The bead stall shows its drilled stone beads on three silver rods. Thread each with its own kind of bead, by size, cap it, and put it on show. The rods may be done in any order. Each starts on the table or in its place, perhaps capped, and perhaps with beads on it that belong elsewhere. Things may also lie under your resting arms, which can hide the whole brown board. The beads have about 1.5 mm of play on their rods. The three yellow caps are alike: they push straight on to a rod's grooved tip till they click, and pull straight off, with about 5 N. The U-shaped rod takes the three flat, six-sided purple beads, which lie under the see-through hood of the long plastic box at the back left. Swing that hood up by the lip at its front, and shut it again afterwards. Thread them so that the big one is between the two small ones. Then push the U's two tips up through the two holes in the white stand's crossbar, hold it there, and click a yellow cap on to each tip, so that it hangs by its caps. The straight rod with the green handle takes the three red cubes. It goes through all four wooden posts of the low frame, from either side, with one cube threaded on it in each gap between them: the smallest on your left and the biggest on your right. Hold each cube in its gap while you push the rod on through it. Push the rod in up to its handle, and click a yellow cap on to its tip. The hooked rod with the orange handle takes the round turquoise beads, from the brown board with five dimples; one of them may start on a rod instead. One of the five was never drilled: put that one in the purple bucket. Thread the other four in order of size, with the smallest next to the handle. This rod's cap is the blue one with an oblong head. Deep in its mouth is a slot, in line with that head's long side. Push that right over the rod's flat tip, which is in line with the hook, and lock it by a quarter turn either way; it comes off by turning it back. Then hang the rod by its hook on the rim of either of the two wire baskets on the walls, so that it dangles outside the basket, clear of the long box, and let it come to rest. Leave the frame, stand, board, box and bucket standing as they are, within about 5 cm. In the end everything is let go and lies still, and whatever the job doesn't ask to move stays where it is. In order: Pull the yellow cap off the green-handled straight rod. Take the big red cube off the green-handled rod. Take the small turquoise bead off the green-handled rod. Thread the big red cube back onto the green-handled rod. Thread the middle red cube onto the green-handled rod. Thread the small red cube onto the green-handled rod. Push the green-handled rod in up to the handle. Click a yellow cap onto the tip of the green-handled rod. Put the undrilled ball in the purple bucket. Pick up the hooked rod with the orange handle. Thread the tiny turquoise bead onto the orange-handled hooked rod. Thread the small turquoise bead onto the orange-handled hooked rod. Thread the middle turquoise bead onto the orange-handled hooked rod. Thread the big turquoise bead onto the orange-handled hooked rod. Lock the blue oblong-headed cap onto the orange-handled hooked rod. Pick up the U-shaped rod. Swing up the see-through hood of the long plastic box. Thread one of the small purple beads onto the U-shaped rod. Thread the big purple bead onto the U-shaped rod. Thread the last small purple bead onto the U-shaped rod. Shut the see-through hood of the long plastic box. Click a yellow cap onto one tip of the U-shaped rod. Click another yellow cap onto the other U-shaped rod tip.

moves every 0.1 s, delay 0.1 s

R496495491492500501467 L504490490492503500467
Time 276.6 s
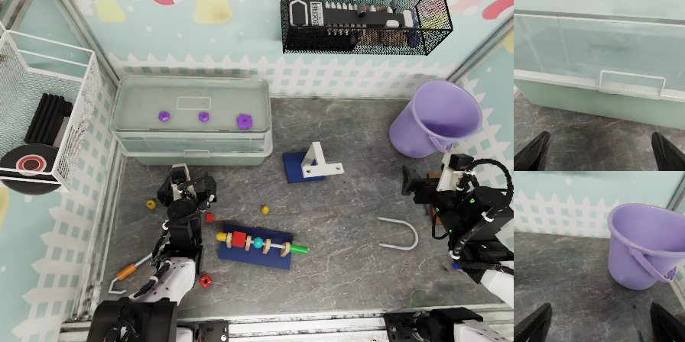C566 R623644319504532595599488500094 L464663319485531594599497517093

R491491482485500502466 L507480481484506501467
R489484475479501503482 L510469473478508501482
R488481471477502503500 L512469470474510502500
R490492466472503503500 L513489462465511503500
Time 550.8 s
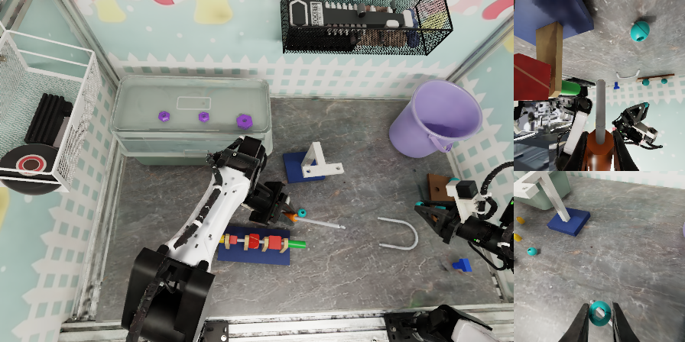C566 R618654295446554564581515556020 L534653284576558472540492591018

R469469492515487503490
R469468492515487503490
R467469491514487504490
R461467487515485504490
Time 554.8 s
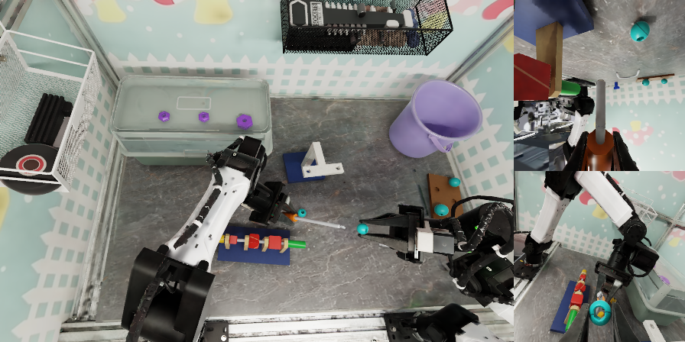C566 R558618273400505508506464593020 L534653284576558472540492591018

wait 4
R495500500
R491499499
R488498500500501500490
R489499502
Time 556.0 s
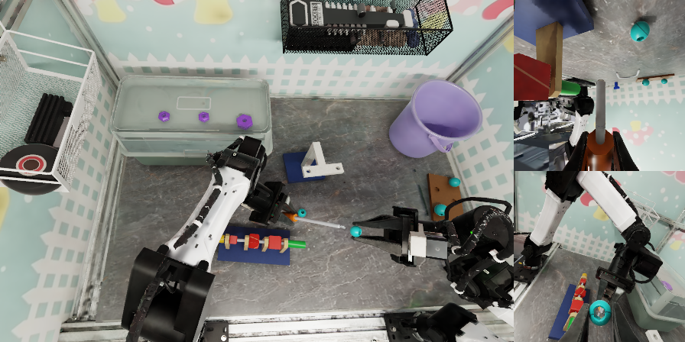C566 R554617272400505508505463593020 L534653284576558472540492591018

R495505505
R497503504
R499502503
R499502502
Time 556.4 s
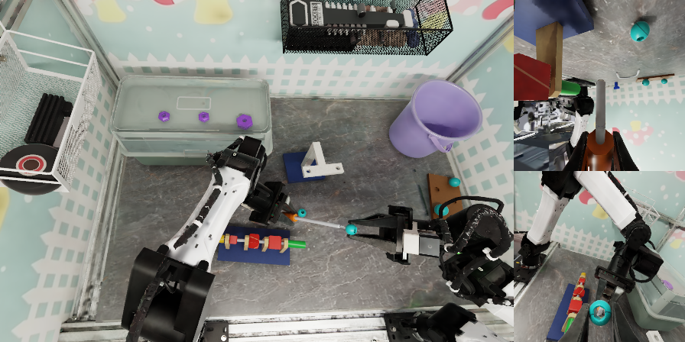C566 R553618273400505508506463593020 L534653284576558472540492591018

R499503502
R499503502
R499503502
R500503501
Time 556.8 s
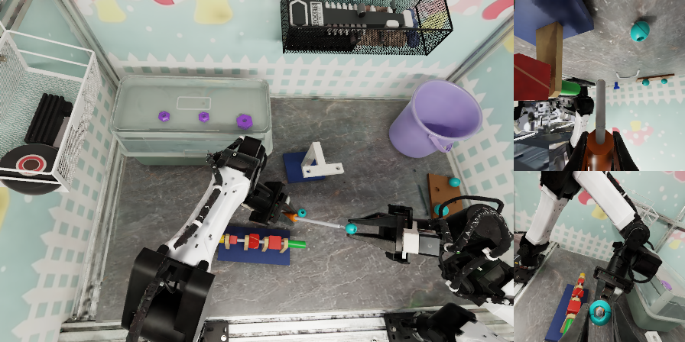C566 R553618273400505509506463593020 L534653284576558472540492591018

R500503500
R500503499
R500503499
R500504499
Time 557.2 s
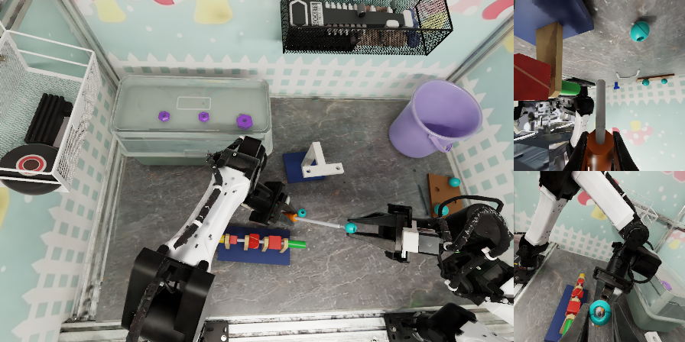C566 R552618273400504509507463593020 L534653284576558472540492591018

R501503500
R501502500
hold
hold
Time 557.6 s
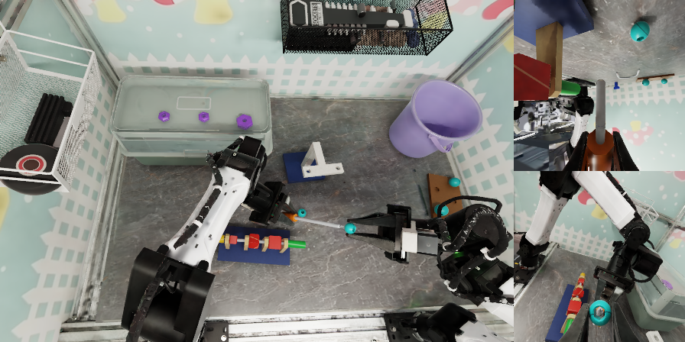C566 R552618273400505509506464593020 L534653284576558472540492591018

R499503501
R497506502501500499490
R496506502
R495506503
R495505503
R495504503
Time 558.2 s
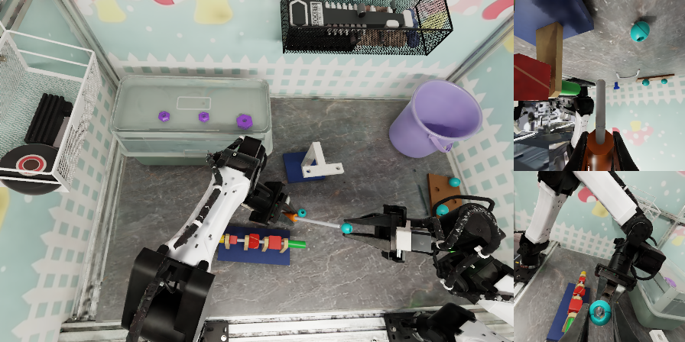C566 R551620274401506508506465593020 L534653284576558472540492591018

R497502502
R498500501
hold
hold
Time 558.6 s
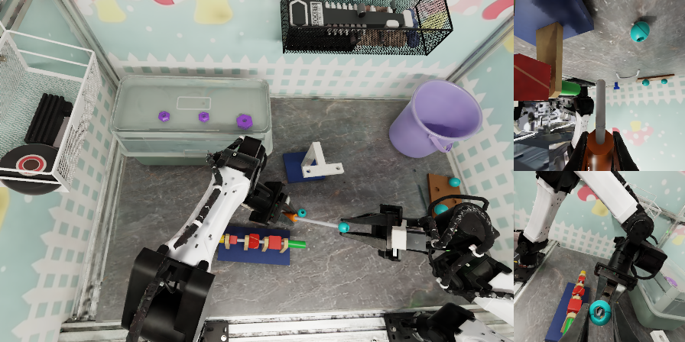C566 R551621274401506509506465593020 L534653284576558472540492591018

R494506503
R490513506
R486518509
R485518510
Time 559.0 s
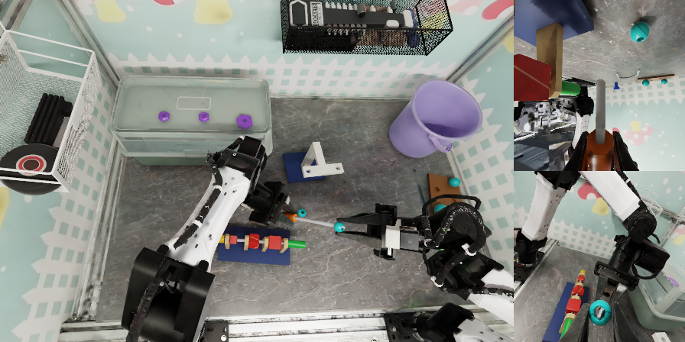C566 R549624275401506508506464593020 L534653284576558472540492591018

R485516509
R486516509
R491509506
R496502503502500502490
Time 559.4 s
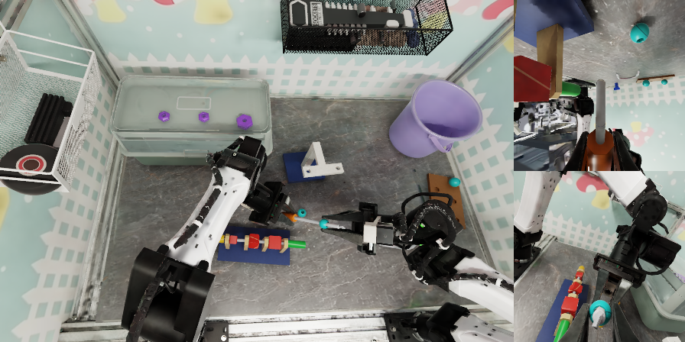C566 R544631278401507508505465593020 L534653284576559472540492591018

R499498501502500502517
R500497500501500501517
R500499500500500501515
hold
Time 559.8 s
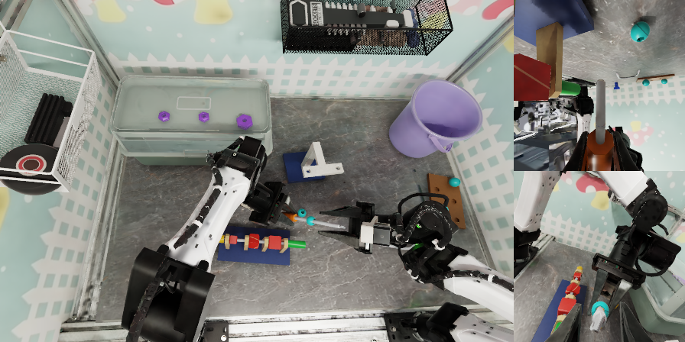C566 R543631278401505509506463593035 L534653284576558472540492591018

hold
hold
R514500499
R529500498
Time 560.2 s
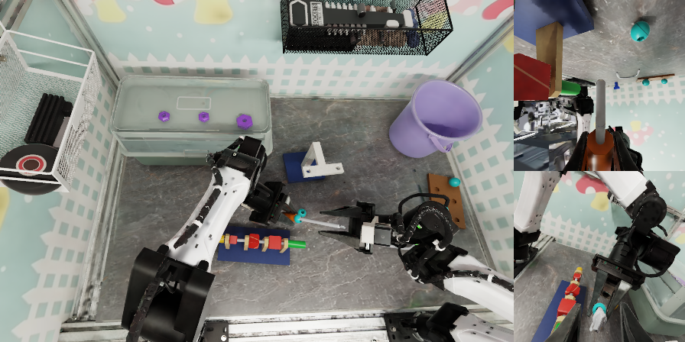C566 R543631278400505509506463593035 L534653284576558472540492591018

R528498497
R531491495500500498500
R531489491499498497500
R528487492495501490500
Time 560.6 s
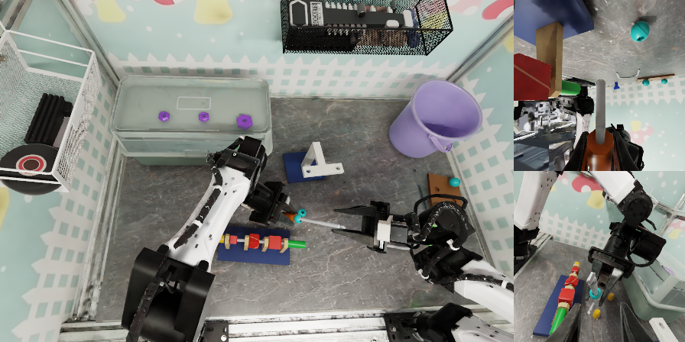C566 R552630279401505512509463593035 L534653284576558472540492591018

R522484496491504485500
R511490498487505481500
R508502502484508479500
R506524505480510476500
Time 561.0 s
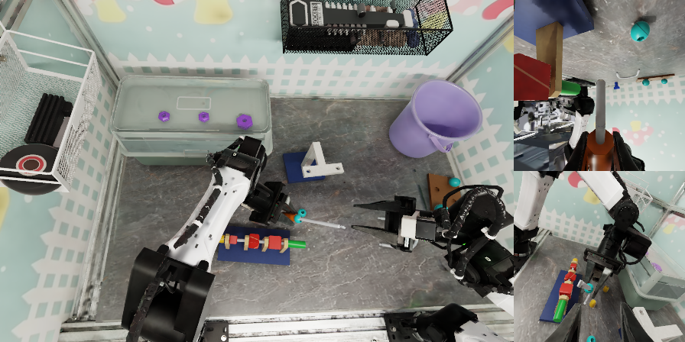C566 R558622280402513515510463593035 L534653284576558472540492591018

R505534507479511475500
R502539510481511475510
R502540513483512476510
R500542515485512476505
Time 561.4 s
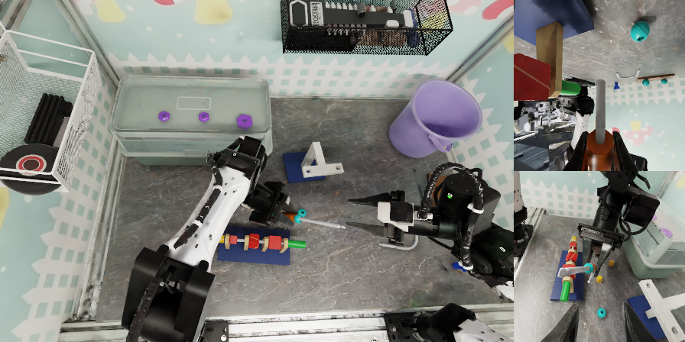C566 R558628283409537521513478597040 L534653284576558472540492591018

R499542517487512477500
R498542517488512478500
R498541517489512480500
R499528513492510485500
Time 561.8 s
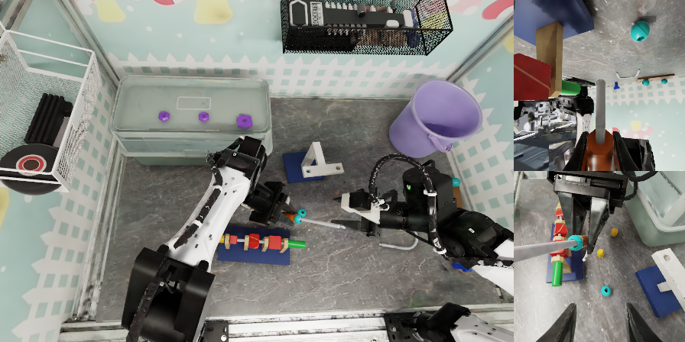C566 R556645288425562522520490597045 L534653284576558472540492591018

R498527513492510486500
R497528513492510485500
R496524512493508487500
R497530510492508486500
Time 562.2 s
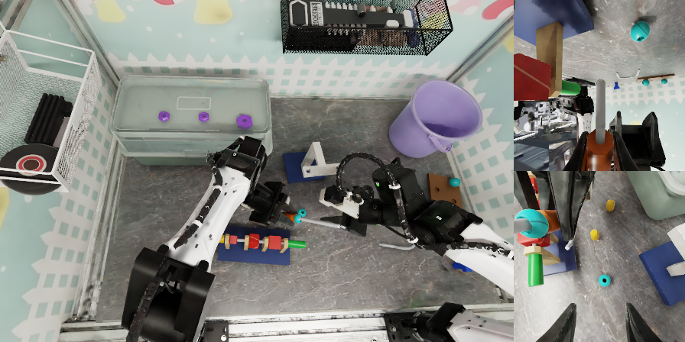C566 R554656292438576522527494596045 L534653284576558472540492591018

R498529508492508487500
R497527508493508488500
R497524506494507490500
R498518504496505493500
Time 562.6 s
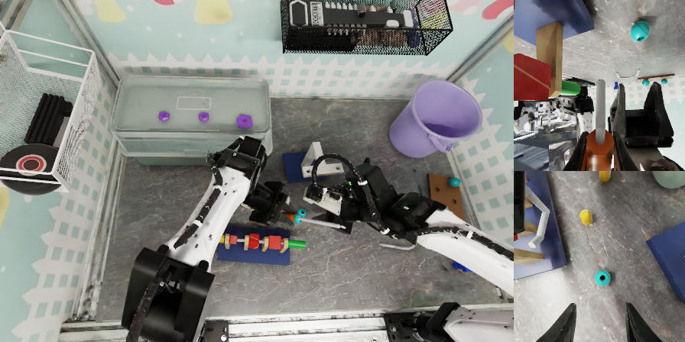C566 R552667294451585520534498594045 L534653284576558472540492591018

R498513504497504495500
R497509504498503496500
R496506504499502497500
R495504504
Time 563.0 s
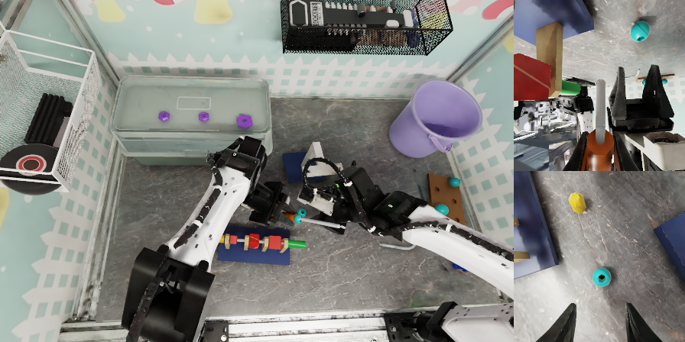C566 R552673295457589518538499593045 L534653284576558472540492591018

R495504504499501499500
R495504505
R494504505499501499500
R495502504
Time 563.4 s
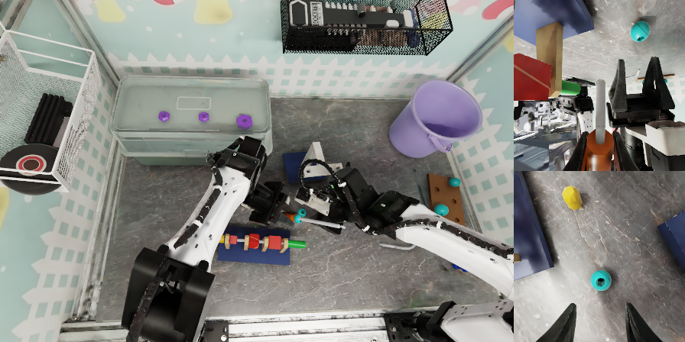C566 R552676295460590518539499592045 L534653284576558472540492591018

R495498503
R496496503
R496496502
R496496502
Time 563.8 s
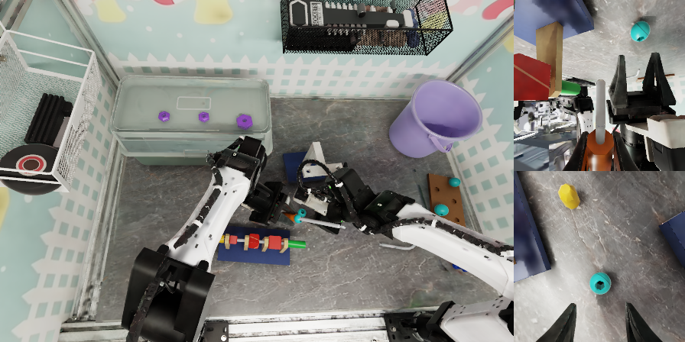C566 R552678295460590518540499592045 L534653284576558472540492591018

R496496502
R497496502
R499498500
R501501498
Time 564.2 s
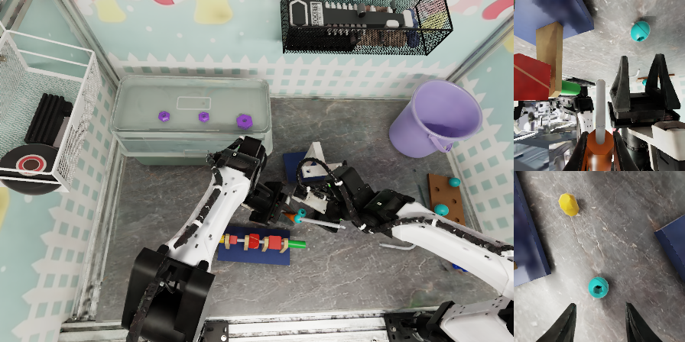C566 R550676297459589519540498592045 L534653284576558472540492591018

R502502497
R501502497
R501501498
hold
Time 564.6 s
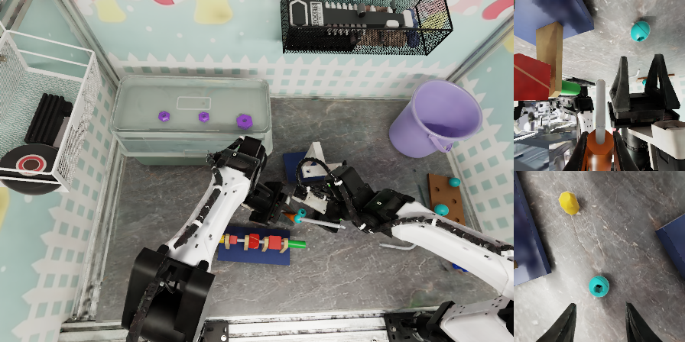C566 R551676296460590518540499592045 L534653284576558472540492591018

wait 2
R496508501
R494514502
R492517503
R491516504
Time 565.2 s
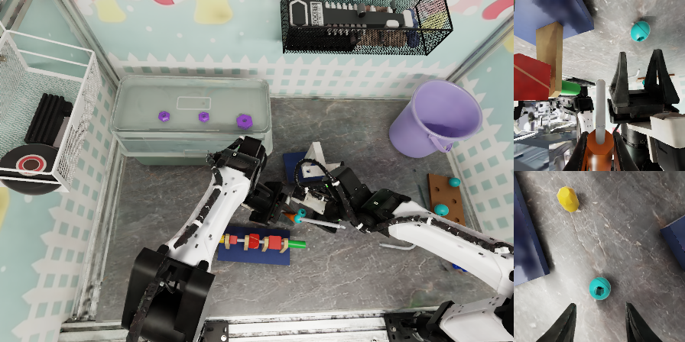C566 R550679296461590517539500592045 L534653284576558472540492591018

R493508504
R494507504
R495506504
R495508503
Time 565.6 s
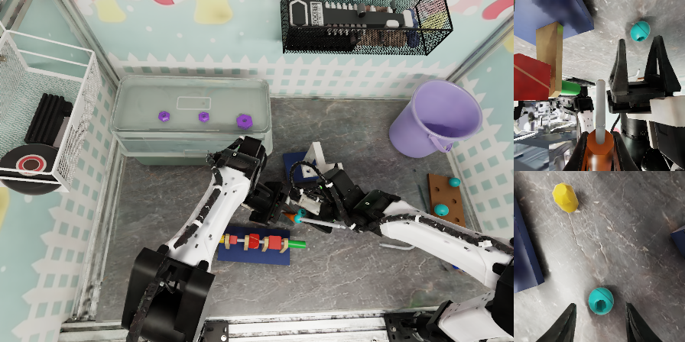C566 R548682297460590517538500592045 L534653284576558472540492591018

R495510503
R495510503
R496509503
R498505502
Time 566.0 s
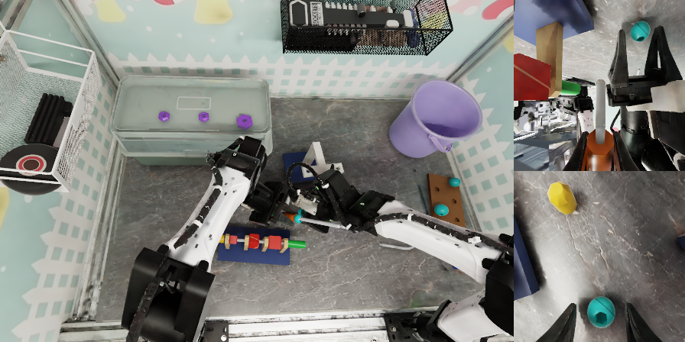C566 R547685297460590517538500592045 L534653284576558472540492591018

R499502502
R499501502
R500502501
hold
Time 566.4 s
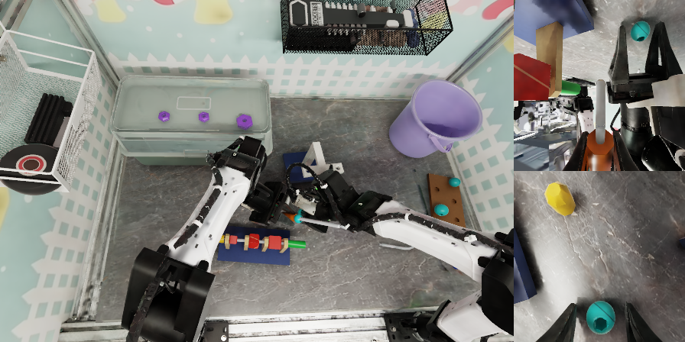C566 R547686298460590517538500592045 L534653284576558472540492591018

R500502500
R501502500
R501502499
R502501500
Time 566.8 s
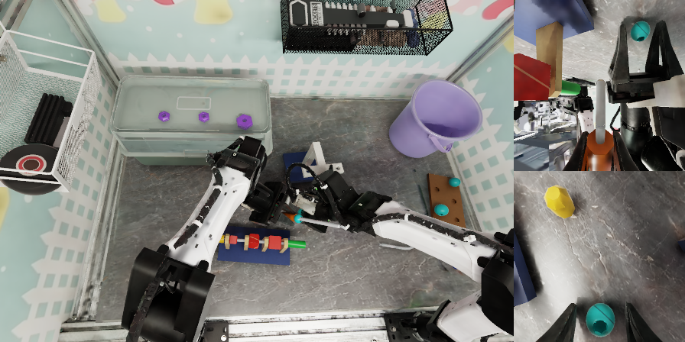C566 R546686298459590518539499592045 L534653284576558472540492591018

R502501500
hold
hold
hold
R500500500500500499460
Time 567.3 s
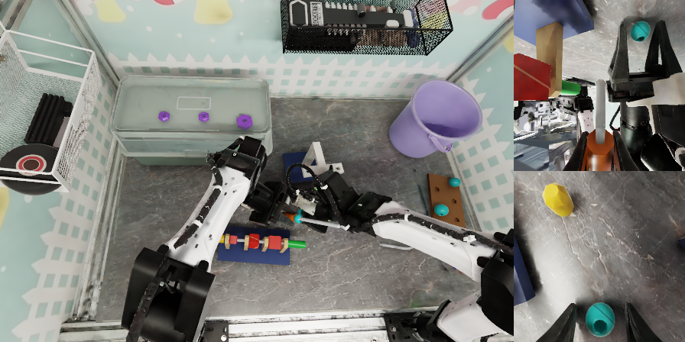C566 R546686298460590518539499592045 L534653284576558472540492591018

R500500500500500500460
R500500500499500500476
R500500500499500500476
R500500499499499500476
R500484500
R500469499
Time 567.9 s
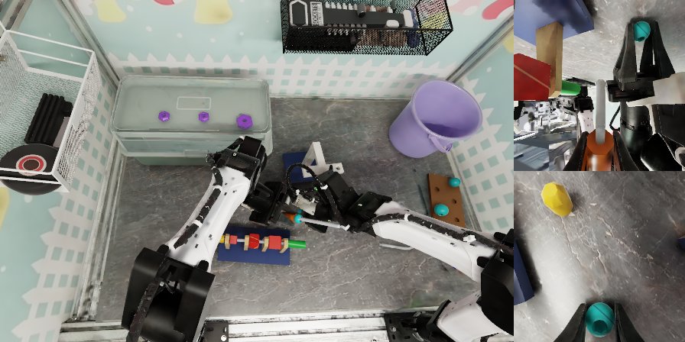C566 R547686298460590518539499592025 L534653284576558472540492591018

R506449495501498501490
R511431491503496504490
R516418485505493506490
R517414482505491508490
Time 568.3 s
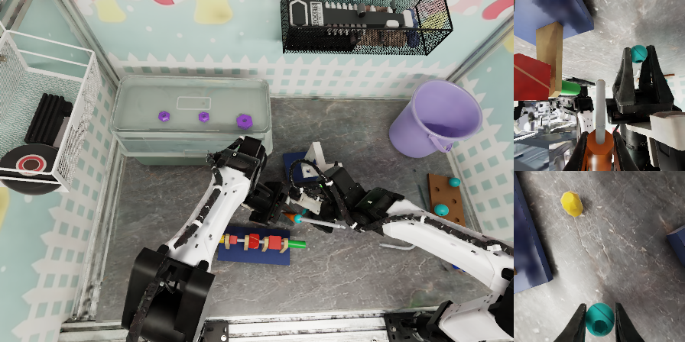C566 R549675295461591516538500593025 L534653284576558472540492591018

R519418479505489508490
R520424475504487507490
R520426471505485507490
R519426468505484508490
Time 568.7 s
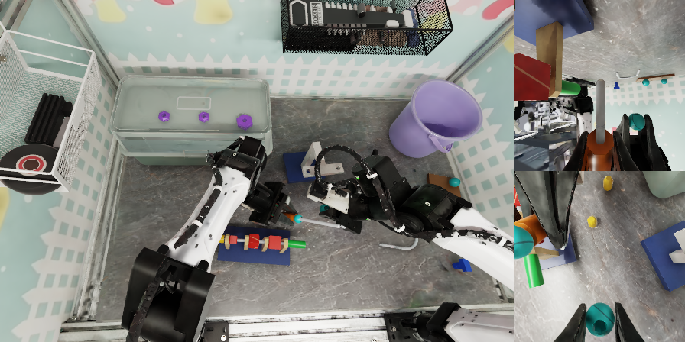C566 R554651291453586519530496595025 L534653284576558472540492591018

R518425466507482510490
R518425464508481511490
R516429462510479511490
R515432460512478512490
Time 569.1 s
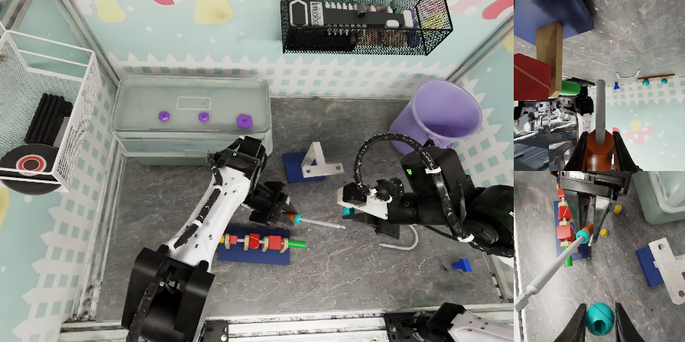C566 R559629284443580518517491598025 L534653284576558472540492591018

R512441460514477512490
R509448462515477513490
R504459467516477513490
R500467473517478514490
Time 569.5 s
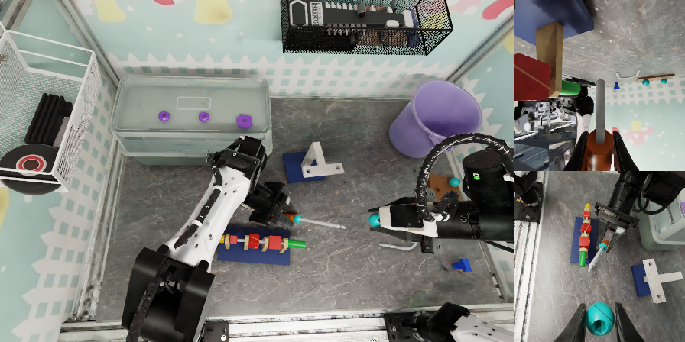C566 R563613275432571515500479598025 L534653284576558472540492591018

R496478480519478514490
R493487484520479514490
R489497492520480513490
R486500498520483513490
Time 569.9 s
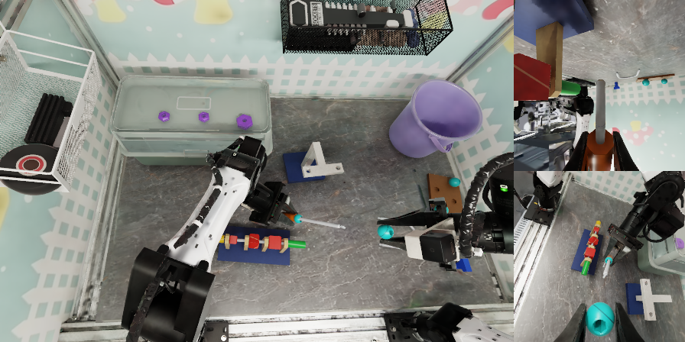C566 R563609270424563511487467593025 L534653284576558472540492591018

R486499502519486512490
R490493502515490511490
R491488502512493509490
R492487501509495508490
